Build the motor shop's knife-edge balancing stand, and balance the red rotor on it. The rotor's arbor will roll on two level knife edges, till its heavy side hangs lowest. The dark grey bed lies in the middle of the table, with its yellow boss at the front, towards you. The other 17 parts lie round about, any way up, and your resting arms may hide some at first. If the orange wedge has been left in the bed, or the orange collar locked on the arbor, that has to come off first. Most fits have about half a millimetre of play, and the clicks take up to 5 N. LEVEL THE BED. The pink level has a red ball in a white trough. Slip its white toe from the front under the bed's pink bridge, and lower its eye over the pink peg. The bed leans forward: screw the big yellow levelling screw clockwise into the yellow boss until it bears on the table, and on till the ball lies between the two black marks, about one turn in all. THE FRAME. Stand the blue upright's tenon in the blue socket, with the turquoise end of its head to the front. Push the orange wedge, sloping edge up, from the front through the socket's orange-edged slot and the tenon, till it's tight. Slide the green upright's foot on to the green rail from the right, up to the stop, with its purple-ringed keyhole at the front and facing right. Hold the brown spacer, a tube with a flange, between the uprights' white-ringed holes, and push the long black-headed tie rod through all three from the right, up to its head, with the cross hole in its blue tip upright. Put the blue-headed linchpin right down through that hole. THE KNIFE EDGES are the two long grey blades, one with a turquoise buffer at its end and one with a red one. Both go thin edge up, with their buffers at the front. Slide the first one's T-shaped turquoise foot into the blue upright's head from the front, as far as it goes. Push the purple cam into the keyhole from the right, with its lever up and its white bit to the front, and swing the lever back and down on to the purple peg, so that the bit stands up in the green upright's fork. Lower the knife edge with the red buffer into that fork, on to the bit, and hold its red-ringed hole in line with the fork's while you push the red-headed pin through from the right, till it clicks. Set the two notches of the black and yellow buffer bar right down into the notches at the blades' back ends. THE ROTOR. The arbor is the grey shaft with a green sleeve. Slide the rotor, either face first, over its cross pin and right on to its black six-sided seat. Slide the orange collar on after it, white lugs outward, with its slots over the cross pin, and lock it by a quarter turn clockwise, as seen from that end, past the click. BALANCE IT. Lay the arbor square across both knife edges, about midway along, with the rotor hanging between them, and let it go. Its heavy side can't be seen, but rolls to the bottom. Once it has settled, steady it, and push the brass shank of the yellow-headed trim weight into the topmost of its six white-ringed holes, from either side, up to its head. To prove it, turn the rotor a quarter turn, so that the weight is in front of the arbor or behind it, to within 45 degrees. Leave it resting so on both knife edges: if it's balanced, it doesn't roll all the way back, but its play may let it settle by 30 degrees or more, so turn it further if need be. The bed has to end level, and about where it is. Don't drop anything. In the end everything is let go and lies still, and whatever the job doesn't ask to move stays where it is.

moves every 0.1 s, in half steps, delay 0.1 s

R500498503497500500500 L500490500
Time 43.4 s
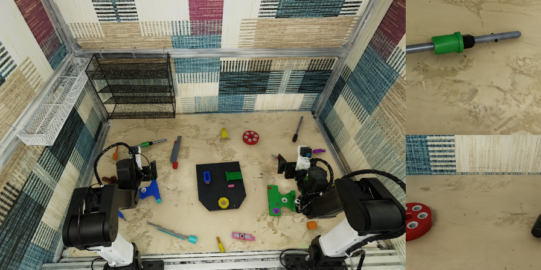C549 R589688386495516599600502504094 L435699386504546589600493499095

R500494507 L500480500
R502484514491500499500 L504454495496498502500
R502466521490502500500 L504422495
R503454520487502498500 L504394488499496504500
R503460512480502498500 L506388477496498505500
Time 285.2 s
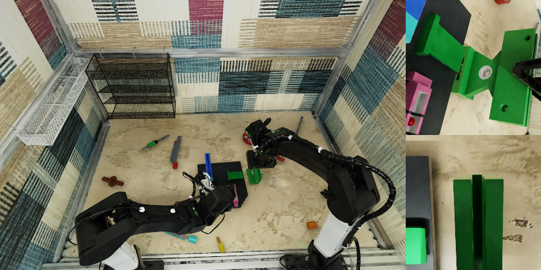C549 R552695376498597526600501507050 L524689350548549573547415525023

R502518511
R503516510
R503516507
R503516507
R504512505
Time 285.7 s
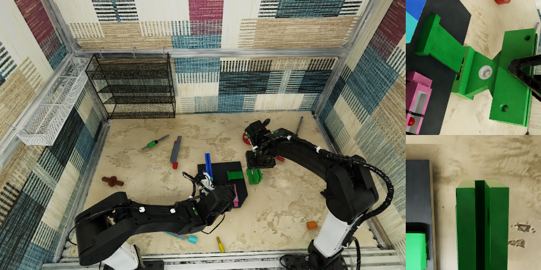C549 R552696377498597526600500507050 L524689350548549573547415525023

R505508504
R503502502
hold
hold
R502500501500500500460
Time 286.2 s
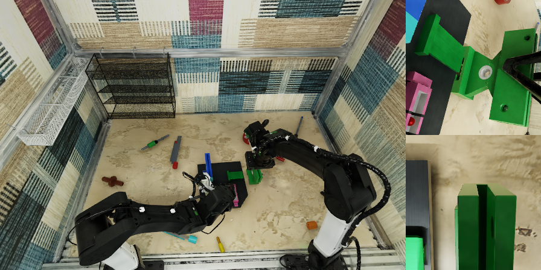C549 R552697377498597525600500509050 L524689350548549573547415525023

R500500500500500500460
R500500500500500500477
R500500500499500502488
R500500500499500502488
R500500500499500502488
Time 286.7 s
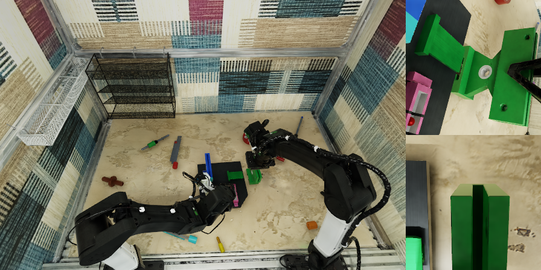C549 R552697378498597526600499509020 L524689350548549573547415525023

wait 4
R500488500
R502478501
R500464500
R493450500500502500490
R483454503
R479466502
R478482499
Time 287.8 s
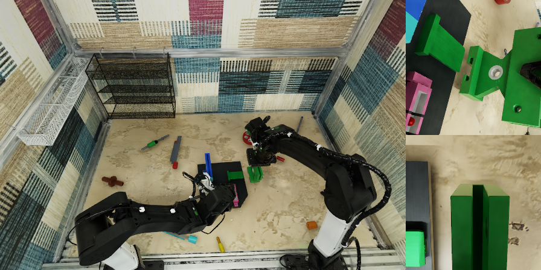C549 R553693378499597525600499508020 L524689350548549573547415525023

R480486498
R480482500
R485478504506502502490
R488476506508502503490
R486478505508502503490
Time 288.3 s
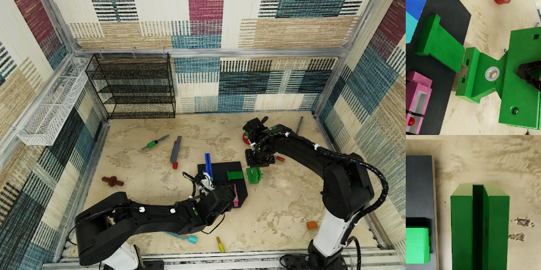C549 R551694377499597522600499508020 L524689350548549573547415525023

R488478506506502502490
R488478506506500502490
R494480505506500502490
R500490503
R503494500
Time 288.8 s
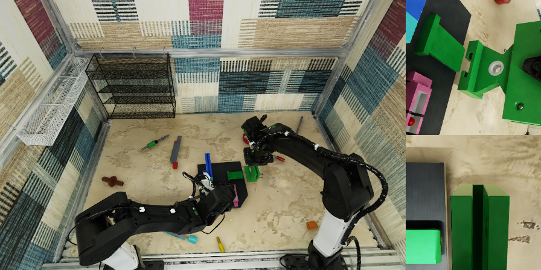C549 R549692378498597524600500507020 L524689350548549573547415525023

R503494500
R501494498
R501496498
R501496498
R501496498
R501496498
hold
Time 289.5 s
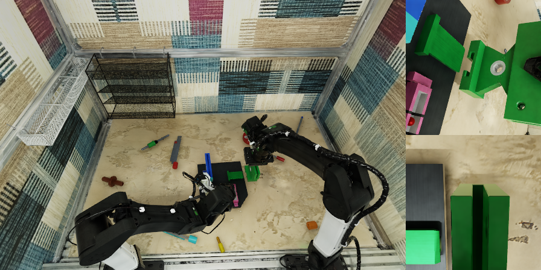C549 R550691378498597525600500507020 L524689350548549573547415525023

hold
R501504498
R501504498
R500506497
R498508496
R492508494
R485506497
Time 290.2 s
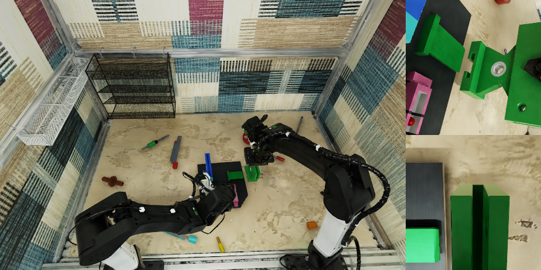C549 R550691377498597525600500507020 L524689350548549573547415525023

R483504500
R484502501
R490502503
R494502505
R495504506
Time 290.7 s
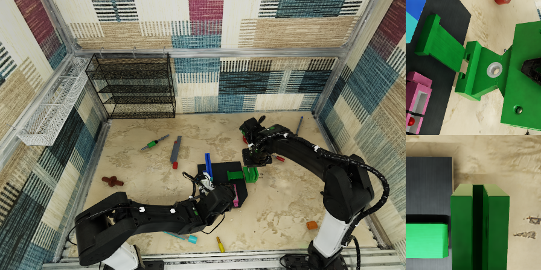C549 R548691376498597525600500508020 L524689350548549573547415525023

R495504506
R495504506
R495504506
R495502506
R495502506
R495502506
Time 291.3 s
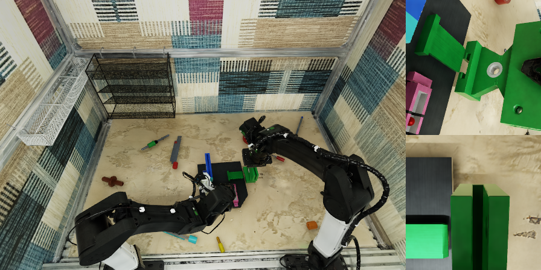C549 R548691376498597525600500507020 L524689350548549573547415525023

R496504505
R498504503
hold
hold
hold
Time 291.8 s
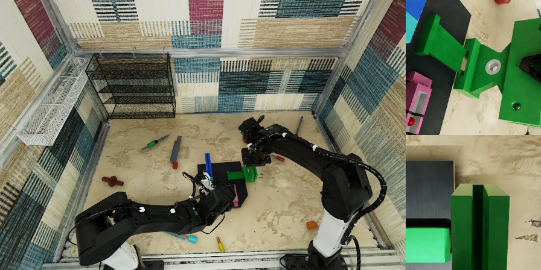C549 R547692377498597525600500507020 L524689350548549573547415525023

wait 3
R500500500
R497504500
R497508500
R493508500500498503490
R490508497
R489508495499500504490
R490508493
R490508493
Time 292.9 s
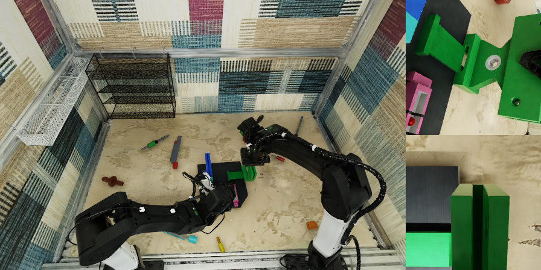C549 R546692378498596527600500507020 L524689350548549573547415525023

R490508493496500505490
R490508493496498505490
R490508493496498505490
R490508493496498505490
R492508494
R492508494
R492508494
R494508495
R494506495
R494506495
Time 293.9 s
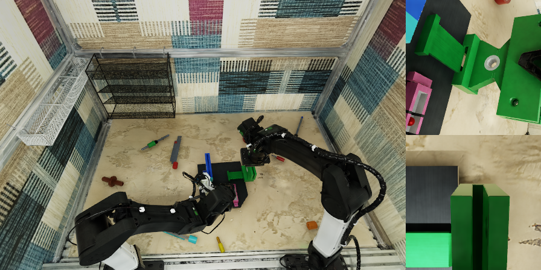C549 R546692378498596527600500507020 L524689350548549573547415525023

R494506495
R494504495
R494504495
R494504495
R494504495
R494504495
R494504495
R494506495
R497504498
R500502500
R500504497
R498506496
R499506494
R497508493
R499508492
R498506489495498504490
R498510489495498504490
R498512489495498504490
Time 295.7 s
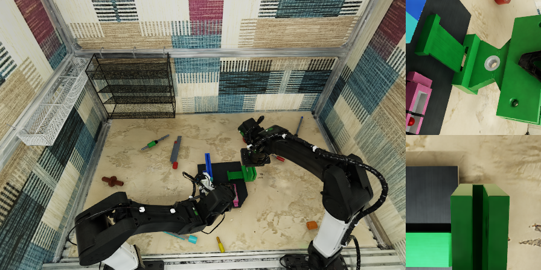C549 R546692378497596528600501507020 L524689350548549573547415525023

R498512489495498504490
R498510486493498503490
R498512486493498503490
R498514489493498503490
R495512489493498503490
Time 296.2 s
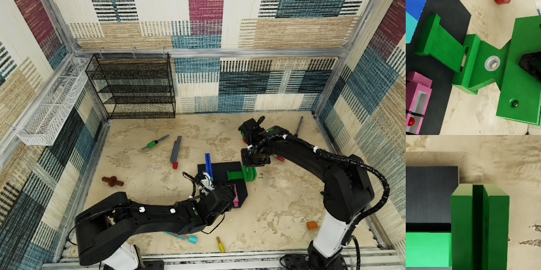C549 R547692377497596528600501507020 L524689350548549573547415525023

R493510490493498503490
R493510493493498503490
R492508494493498503490
R492508494493498503490
R492508494493498503490
R492508494493498503490
R492508494493498503490
R492508494493498503490
R492508494493498503490
R492508494493498503490
R492508494493498503490
R492508494493498503490
R492508494493498503490
R492508494493498503490
R492508494493498503490
R492508494493498503490
R494506495494498501490
R496506495493498500490
R498504496494498498490
R502502497492498497490
R504502495495498496490
R505502496495498496490
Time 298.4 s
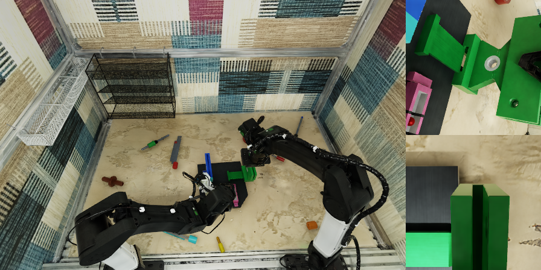C549 R547692378497596528600501507020 L524689350548549573547415525023

R505502496495498496490
R505502496495498496490
R505502496495498496490
R505502496495498496490
R505500496
R505500496
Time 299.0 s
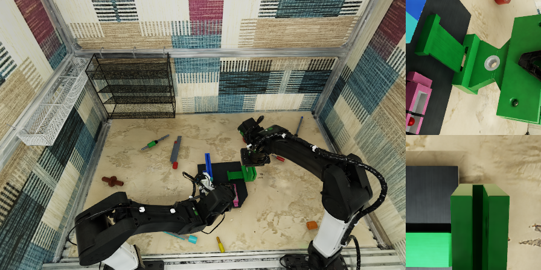C549 R546692378498596527600500507020 L524689350548549573547415525023

R506500495
R505500494
R505500494
R505500494
R505500494
R505500494
R505500494
R505500494
R505498494
R505498494
R505496496
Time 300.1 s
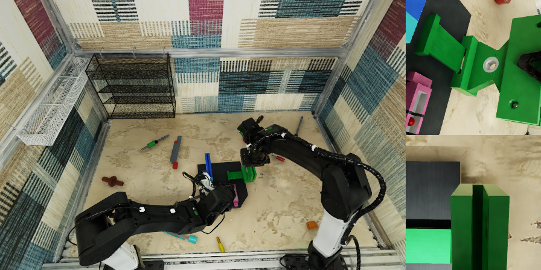C549 R546692377497597525600501508020 L524689350548549573547415525023

R507496500
R507496500
R507496500
R506496502
R506496502
R506496502
R506496502
R506496502
R506496502
R506496502
R504496501
R504496501
R503496500
R503496500
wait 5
R497498508
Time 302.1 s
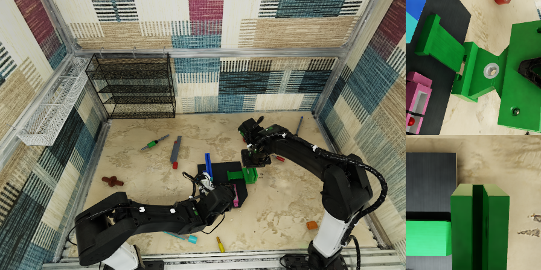C549 R547692376498597524600500508020 L524689350548549573547415525023

R496500509
R496498509
R499498509
R500498510
R506496512
R511496513504502501490
R512496514
R512496511
R512496511
R511496513
R509496511
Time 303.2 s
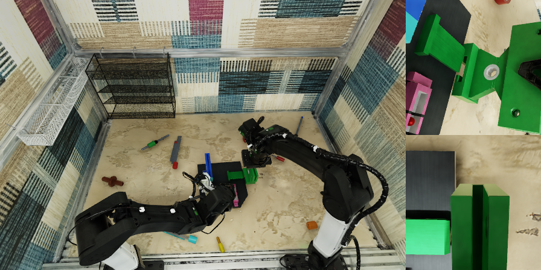C549 R547692375498597524600500509020 L524689350548549573547415525023

R508494513
R505494511
R500494510
R499494509
R497494508
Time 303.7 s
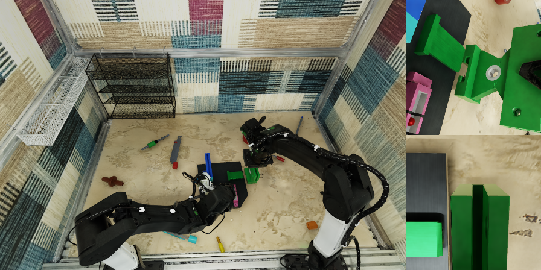C549 R549692376499597524600499508020 L524689350548549573547415525023

R498494506
R498494503
R498496503
R499496502
hold
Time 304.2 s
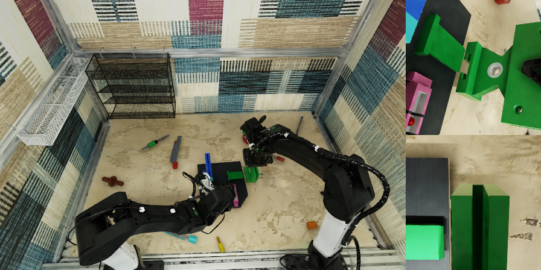C549 R549692377498597525600500508020 L524689350548549573547415525023

hold
R498500503
R494500505
R491500506
R486502505
R488500503
R491502506
R491502506
R491502506
R491502506
R493506503
R496510499
R497512498
R497510498
